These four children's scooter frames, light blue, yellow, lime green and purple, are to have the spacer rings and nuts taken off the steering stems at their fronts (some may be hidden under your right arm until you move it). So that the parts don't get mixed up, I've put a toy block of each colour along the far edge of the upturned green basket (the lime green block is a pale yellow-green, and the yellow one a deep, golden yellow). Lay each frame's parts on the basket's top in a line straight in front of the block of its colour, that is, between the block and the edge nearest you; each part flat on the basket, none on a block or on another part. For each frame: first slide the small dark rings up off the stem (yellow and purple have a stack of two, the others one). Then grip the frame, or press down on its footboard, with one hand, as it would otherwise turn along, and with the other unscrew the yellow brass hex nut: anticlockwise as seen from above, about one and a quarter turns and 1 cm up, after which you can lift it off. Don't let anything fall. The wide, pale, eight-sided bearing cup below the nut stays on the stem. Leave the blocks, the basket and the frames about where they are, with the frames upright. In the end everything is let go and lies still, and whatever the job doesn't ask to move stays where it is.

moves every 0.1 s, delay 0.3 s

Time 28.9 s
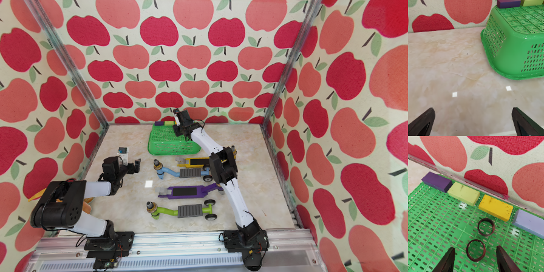C549 R468687432461564566587502550045 L404701386506545589600503491090

R574477465480550512500 L552463493480510501491
R582486462477555512500 L555471490478510502486
R586494458475558512500 L555478488477509502491
R587499454473560512505 L558496488475510504483
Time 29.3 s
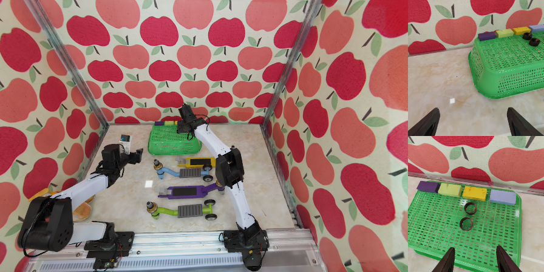C549 R480675424473570566596516522045 L416681390514545588598504482076

R587496452473561512505 L563511490472511505487
R587496449474561512505 L568526490472513505481
R586500445473561512500 L571532490472514505487
R574509447475552511500 L572536490474514504481
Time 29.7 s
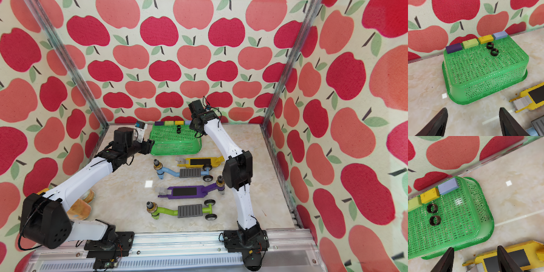C549 R503670414496583556589529464048 L438668391527557578594501467056

R559510452480543510500 L574535490475515504487
R544512458485535510500 L573533490476515503482
R537511462488532510500 L571530490477515502488
R529514470489523506500 L564528489479513502486
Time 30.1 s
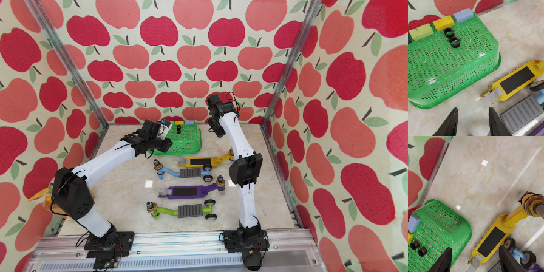C549 R529667404510593536549527417051 L464675392535575557588496452032

R524518476488516503500 L557527487479513503492
R519524481487508501500 L544527485481511503494
R516528482487504499500 L533526485482510503500
R511522485490501499500 L520529483484508504493
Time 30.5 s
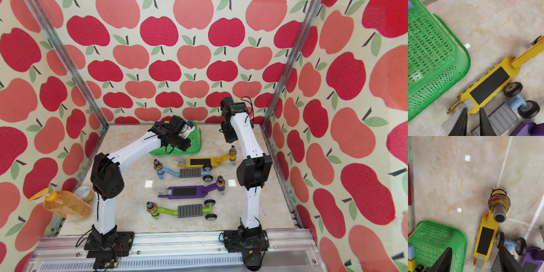C549 R540670396510597524520522404051 L488683394541583537579488440011

R507514489493500498500 L515529485487506504500
R504505493497500498500 L510540485490505504500
R503503493497500498500 L509550487492504503500
R503503493497500498500 L506557489494503502500
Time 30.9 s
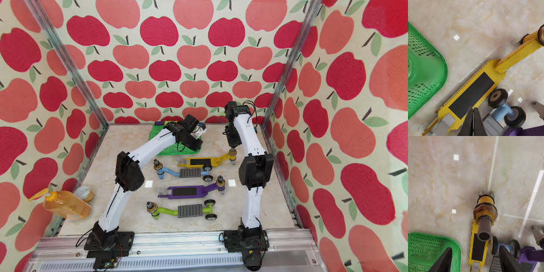C549 R544676392510598514514513402051 L501689394544587524574481435000

R504503492496499498500 L505559494496502500500
R503502492497499498500 L506546498
R503501493497500498500 L508529501501501497500
R503501495 L509518503502501497500
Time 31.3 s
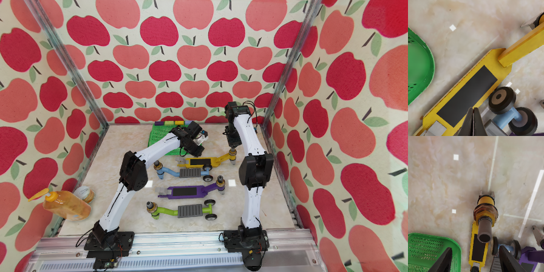C549 R544676393510598514514513402051 L501703391540590516573479435000

R503500497 L507517501
R502500499 L505515498
L503514496
L502514495497501501500
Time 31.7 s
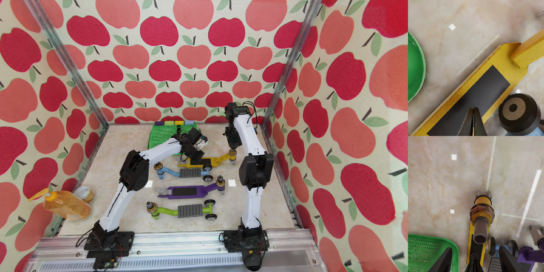C549 R544677391510599512514511402051 L502712391541589517573479435000

L501514494497501501500
L500514493497501501500
L500514493497501501500
L500512494497501501500
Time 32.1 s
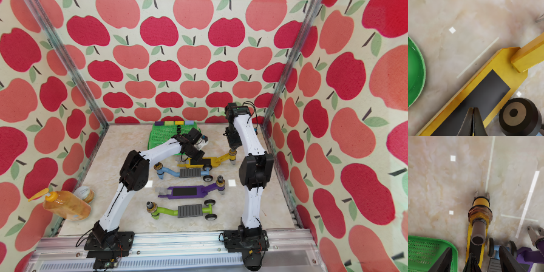C549 R545677391511599512514510401051 L503712392543589518572479434000

L502507496
L501504498
hold
hold
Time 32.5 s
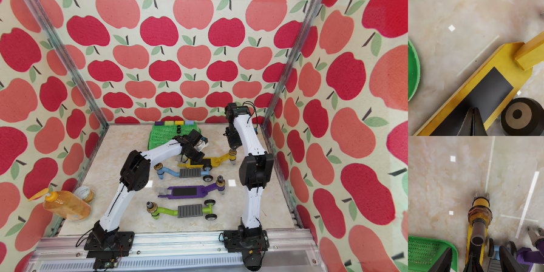C549 R545677391512599512514510401051 L503715391542589517572478434000

hold
hold
hold
R501510500496500500500 L500501500
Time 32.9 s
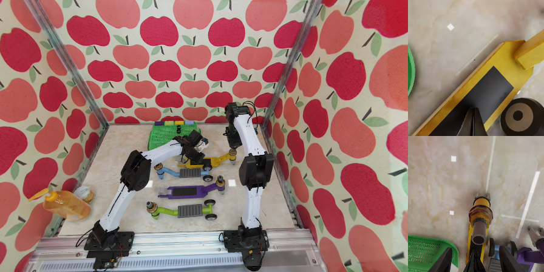C549 R545677391512599512514511402051 L503715391542589516572477434000

R503520499492501500500 L500502500
R504529498489502500500 L499503500
R504536498487502500500 L499504500
R504533497489502500500 L495512497498500503500
R502528497492501501500 L491521494496499505500
R501522496494501501500 L487526491495499507500
R501520498496501501500 L484531489494499509500
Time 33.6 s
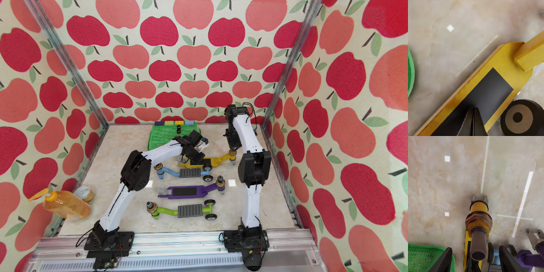C549 R546682391513599505513503401051 L504716391543589516572477434000

R500516499497501501500 L480537486492499511500
R499514499497501501500 L477542484491498513500
R499511499 L474547481489498515500
R499511499497500501500 L470552479488498517500
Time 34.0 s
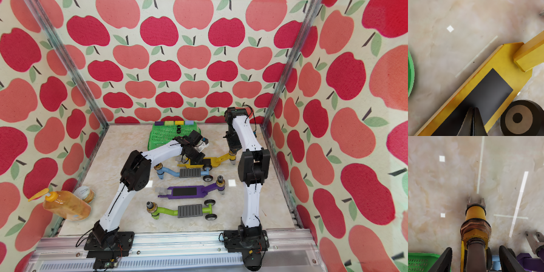C549 R547686391513599501512500401051 L504716391543589516572477434000

R499511498497501501500 L471552478488498516500
R499510498497501501500 L471552478488498516500
R499510498497500501500 L471552478488498516500
R499508499 L471552478487498516500
R499505500 L471551478487498517500
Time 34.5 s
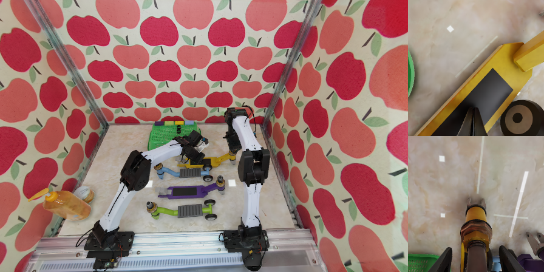C549 R547687391513599501512499401051 L504716391543589516571477434000

R499502500 L471552478487498517500
L471551478487498516500
L472551479488498516500
L472551479488498516500
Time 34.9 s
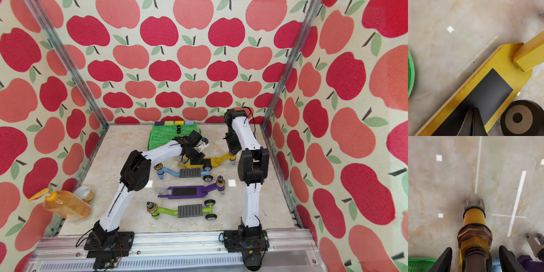C549 R547689390513599499512497401051 L504716391544588517571477434000

L472551479488498516500
R500500500500499500466 L471552478487498517500
R500500500500498500466 L471552478487498517500
R500500500500498500482 L471551478487498516500
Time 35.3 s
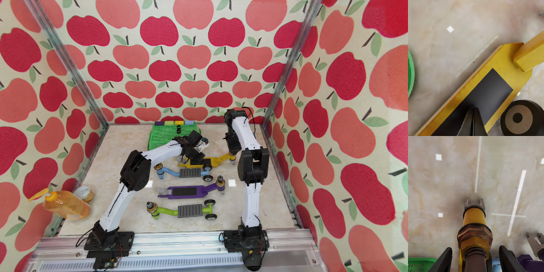C549 R547690390512599498512497401051 L504716391544588517571477434000

R500500499500499500489 L472551479488498516500
R500501499497478500489 L472551479488498516500
R501503499495457500489 L472551479488498516500
R501502499492430500490 L471552478487498516500
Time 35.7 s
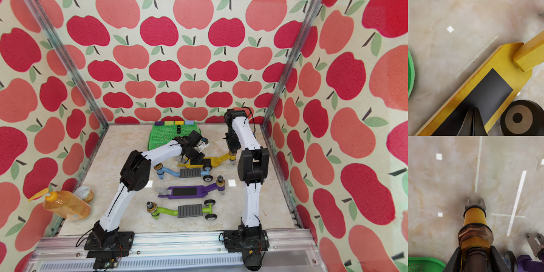C549 R547690391512599499513497401030 L504716391544588517571477434000

R500502499489410500490 L471552478487498517500
R500502499487397500490 L471552478487498517500
R500502499486389499490 L471551478487498516500
R500502499485382499490 L472551479488498516500
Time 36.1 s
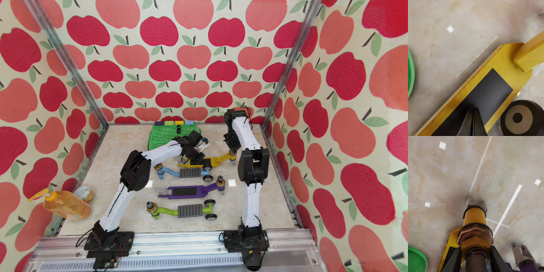C549 R547689391512599499549493413030 L504716391544588517571477434000

R500501499484374499490 L472551479488498516500
R501501500484367499490 L471551479487498516500
R500501500483359499490 L471551478487498516500
R500501500482352499490 L471551478487498516500
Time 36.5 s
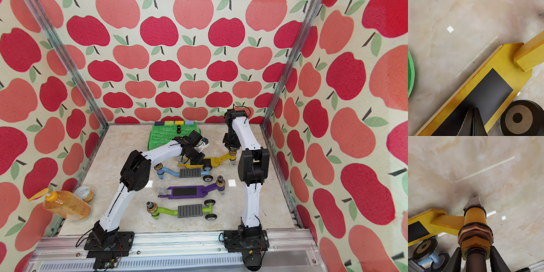C549 R547689391512599500596488476030 L504716391544588517571477434000

R500501500481344499490 L471551478487498516500
R500501500482355499490 L471552478487498516500
R500501500483365499490 L471551478487498516500
R500502500486388499490 L471551478487498516500
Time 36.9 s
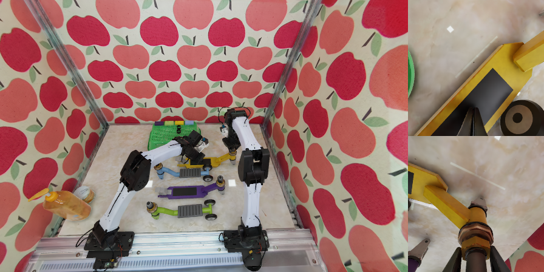C549 R547689391512599500584490553030 L504716391544588517571477434000

R500502500489411499490 L471552478487498517500
R500502500491433500490 L471552478487498517500
R500502500494456500490 L471551479487498516500
R500503500496476500490 L472551479488498516500
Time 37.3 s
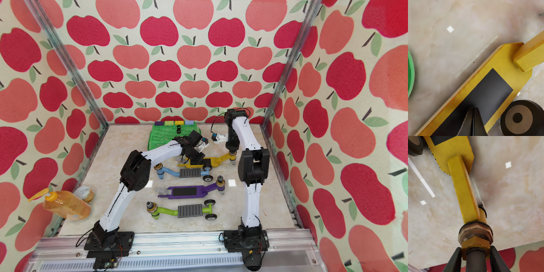C549 R546689391512599500521498598030 L504716391544588517571477434000

R500503500497486500490 L472551479488498516500
R500503500498491500523 L472551479488498516500
R500503500498494500523 L471551478487498516500
R500503500498496500516 L471552478487498517500
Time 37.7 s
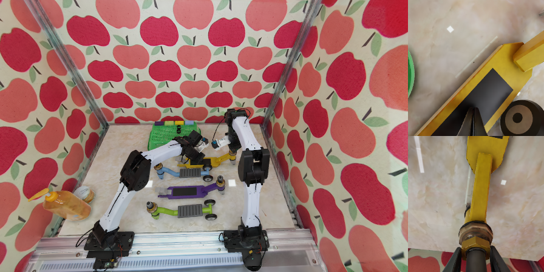C549 R546689391512599500479502598030 L504716391544588517571477434000

L471552478487498517500
L471551479487498516500
R500497499 L472551479488498516500
R500497499 L472551479488498516500
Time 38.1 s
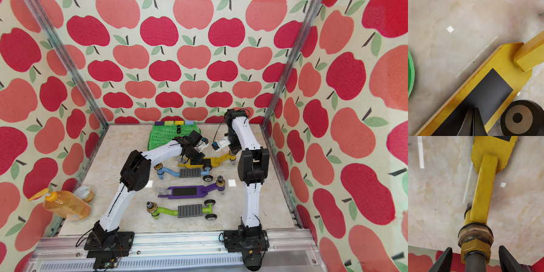C549 R546690391512599499472504596051 L504716391544588517571477434000

R500497499 L472551479488498516500
R500496499504526500500 L471551478487498516500
R500494499507551500500 L471552478487498517500
R500494500511582500500 L471552478487498517500
R500494500513603500500 L471551478487498516500
R500495500515617499500 L472551479488498516500
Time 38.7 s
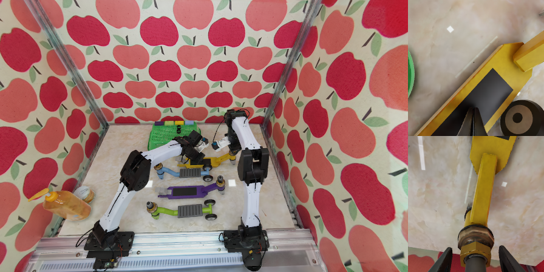C549 R546690391512599498482504598051 L504716391544588517571477434000

R500496500516628499500 L472551479488498516500
R500496500517638499500 L472551479488498516500
R499497501519648499500 L471552478487498517500
R499497502521658499500 L471552478487498517500
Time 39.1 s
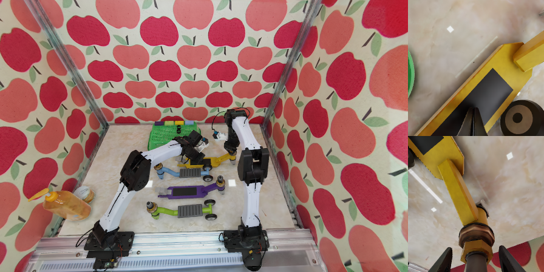C549 R547690391512599498558494581051 L504716391544588517571477434000

R499498503522669499500 L471551478487498516500
R499498503521658499500 L472551479488498516500
R499498503520647499500 L472551479488498516500
R499498503517622499500 L471551479488498516500
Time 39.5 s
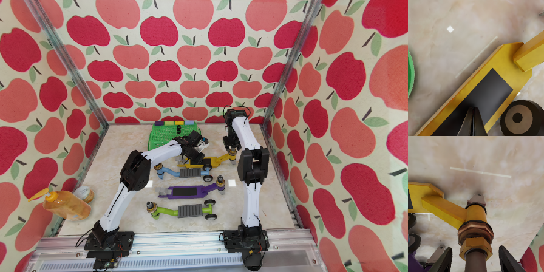C549 R547689390513599497599488506051 L504716391544588517571477434000

R499498503514596500500 L471551478487498516500
R499498503511571500500 L471552478487498517500
R499498503508546500500 L471551478487498517500
R499498503505525500500 L471551479487498516500
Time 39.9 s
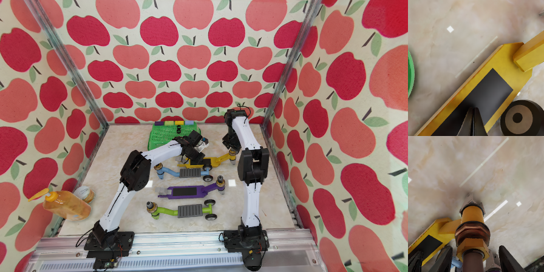C549 R547689390513599497567489426051 L504716391544588517571477434000

R499498504504513500500 L472551479488498516500
R499498503503507500500 L472551479488498516500
R499498503503504500500 L472551479488498516500
R499498503502502500500 L471552478487498517500
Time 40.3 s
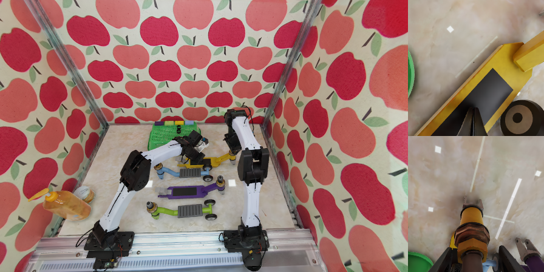C549 R547689390512599497527493404051 L504716391544588517571477434000

R499498503 L471552478487498517500
R500498502 L471551478487498516500
R500498502 L472551479488498516500
R500498502 L472551479488498516500
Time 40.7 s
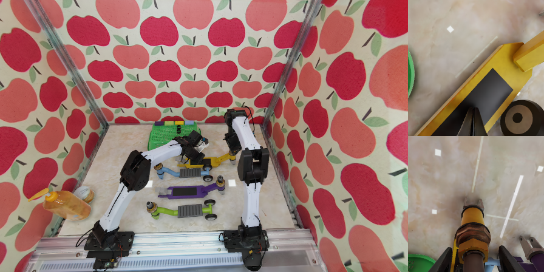C549 R547689390512599497522495403051 L504716391544588517571477434000

R500498501 L472551479488498516500
L471552478487498516500
L471552478487498517500
L471552478487498517500
R500500500500499500467 L471551479487498516500
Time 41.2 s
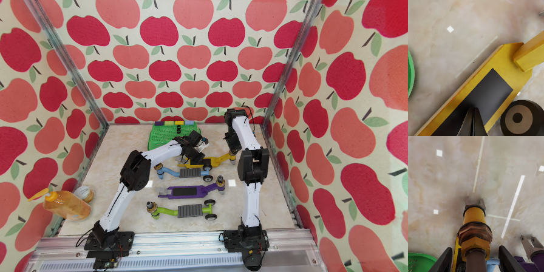C549 R547689390512599498521496402051 L504716391544588517571477434000

R500500500500499500467 L472551479488498516500
R500500500500499500483 L472551479488498516500
R500500499500499500489 L472551479488498516500
R500501499497477500489 L471552478487498517500
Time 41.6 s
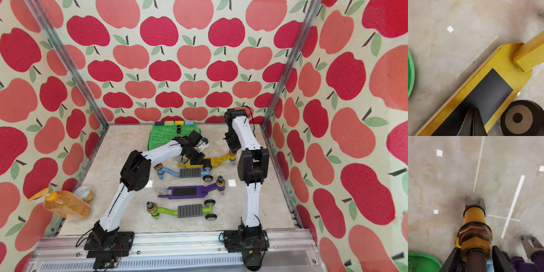C549 R547689390512599499522496402033 L504716391544588517571477434000

R500501499494454500489 L471552478487498517500
R500501499491425500490 L471551479487498516500
R500500499489405500490 L472551479488498516500
R500500499487393500490 L472551479488498516500
